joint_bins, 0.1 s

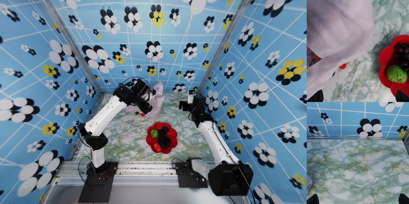R joints 1 71 59 -18 0 -1, 396 -304 254, 86 1 -50, 1 -100 0, 92. L joints -43 114 135 -80 -1 9, 341 -2 284, 37 -31 -88, -77 -63 -10, 88. Camera -47 -53 799, 64 0 -77, 0 -100 0

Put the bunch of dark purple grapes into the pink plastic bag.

128 128 128 128 128 128 255 116 132 122 131 123 112 247
